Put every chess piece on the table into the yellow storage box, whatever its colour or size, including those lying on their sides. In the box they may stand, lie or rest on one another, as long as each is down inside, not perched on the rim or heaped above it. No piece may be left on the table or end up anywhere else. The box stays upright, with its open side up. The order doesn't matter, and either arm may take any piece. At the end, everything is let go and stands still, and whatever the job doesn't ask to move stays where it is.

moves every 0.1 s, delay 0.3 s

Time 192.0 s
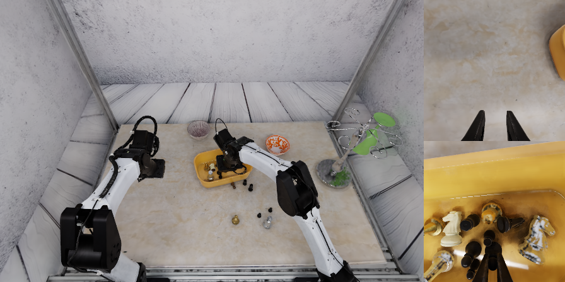C549 R511716396488594531598507517012 L443688374503591542600501492023

R512446485500493499500
R527450468499487498500
R535447459501481499500
R541456453502477500509
R538468455504474501509
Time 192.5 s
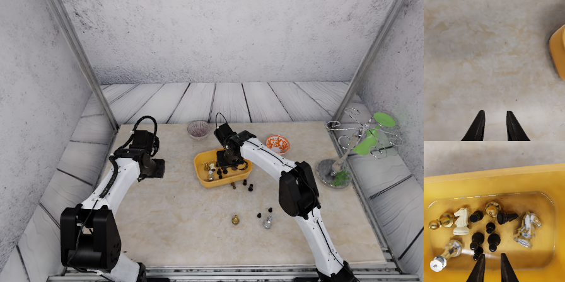C549 R513707395489595530598506519020 L443688374503591542600501492023

R535487456504472501512
R533500455504471501507
R535506453504468502510
R537506451505467503507
R539506449506464503500
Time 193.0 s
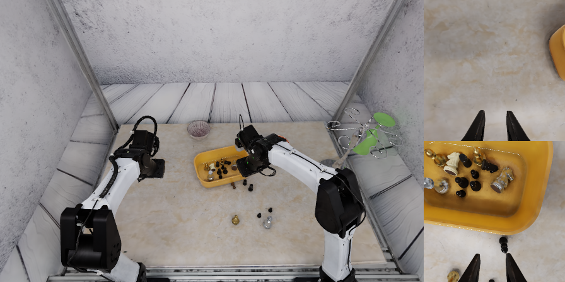C549 R531697376486596526591502542033 L443688374503591542600501492023

R540508446507462504500
R528518457506467504500
R516528469505474504500
R500531486505481504500
R494530494504487505500
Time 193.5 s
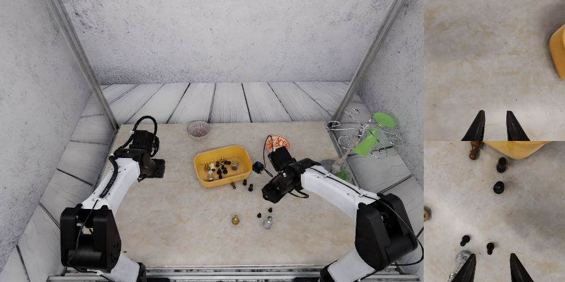C549 R550703357481596520574501568041 L443688374503591542600501492023

R492524501505492505500
R492523503504495505500
R493515500503496505500
R493507499502497505500
R494501498501497505500
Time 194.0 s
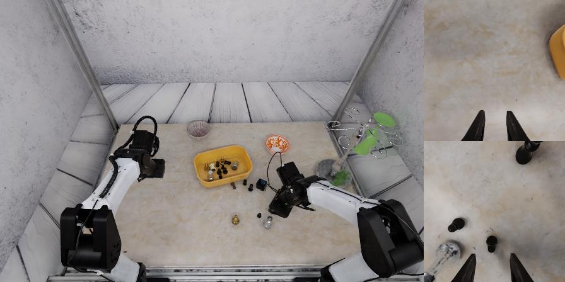C549 R555715349477596517559499581041 L443688374503591542600501492023

R494500497500498504500
R495501494499498504500
R495501494499498503500
R496501494499498503500
R498501495
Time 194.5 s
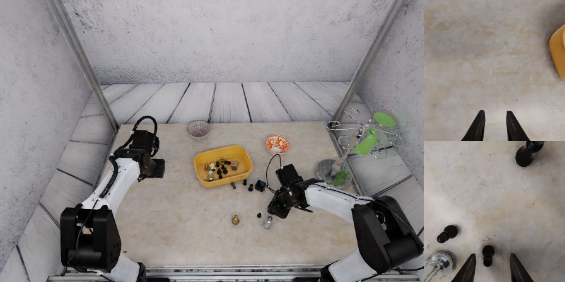C549 R555719350476595520558498581041 L443688374503591542600501492023

R498499497
R499498499
R500497501
R500498501
R500498501
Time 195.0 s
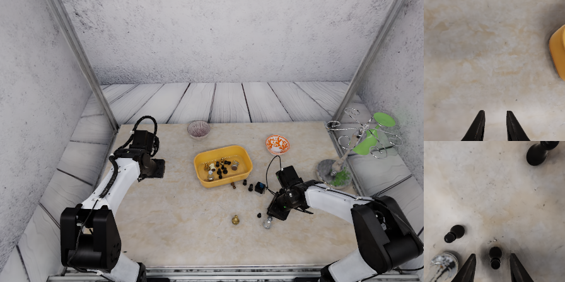C549 R554720348473595518557501582041 L443688374503591542600501492023

hold
hold
hold
hold
R501500500500500500460
